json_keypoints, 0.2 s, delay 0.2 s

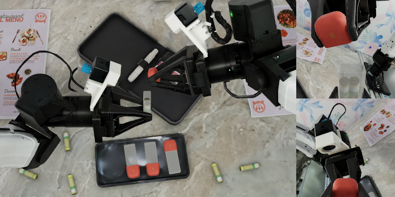R 282 -23 234, -9 96 -28, 73 -13 -67, 28. L 237 0 176, -1 -100 0, -90 1 44, 25. Camera 3 -4 850, 36 0 -93, 0 -100 0
{"right": {"points": [292.1, -137.9, 267.0, 263.9, -20.0, 249.8, 299.1, -26.3, 217.3]}, "left": {"points": [237.6, 119.7, 176.3, 216.6, -0.2, 186.4, 257.2, -0.4, 166.4]}}

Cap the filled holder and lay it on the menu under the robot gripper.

{"right": {"points": [284.1, -123.7, 261.3, 267.2, -6.2, 240.8, 282.8, -7.9, 228.4]}, "left": {"points": [234.9, 120.7, 176.3, 226.0, 0.8, 181.9, 243.9, 0.7, 173.2]}}
